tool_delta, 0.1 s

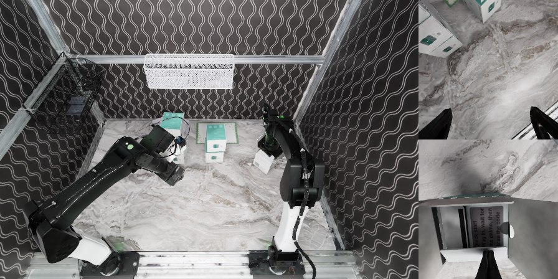R 285 771 539, 18 97 14, 65 -1 -76, 0. L -134 661 390, 26 91 32, 78 0 -63, 92. Camera 895, 1 78 63, 100 -1 0

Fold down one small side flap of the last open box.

R499499522501500498500 L500500500500500500501
